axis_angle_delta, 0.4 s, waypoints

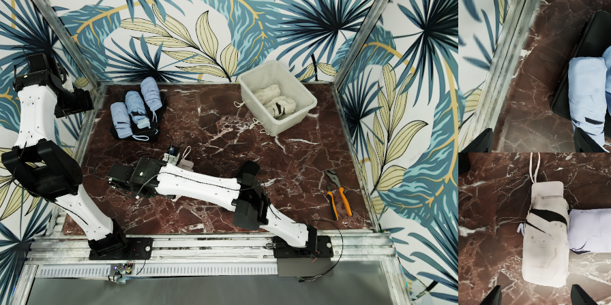R 188 146 144, 43 1 -90, -32 -94 -16, 60. L 440 462 201, 40 15 -91, 34 -94 0, 71. Camera -98 -43 881, 47 -2 -88, -1 -100 1

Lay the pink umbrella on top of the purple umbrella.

done
